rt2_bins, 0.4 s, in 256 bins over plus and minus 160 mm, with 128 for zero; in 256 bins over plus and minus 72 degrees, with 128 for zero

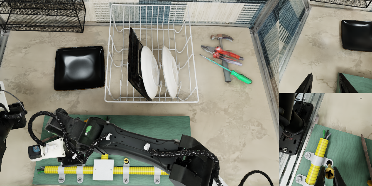R 149 218 112, -17 57 -81, 97 25 -3, 14. L 296 364 174, 74 12 -66, 17 -99 1, 43. Camera 14 -6 881, 42 -3 -91, -3 -100 2

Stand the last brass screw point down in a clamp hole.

0 128 128 117 126 129 128 255 128 128 128 128 128 128 133
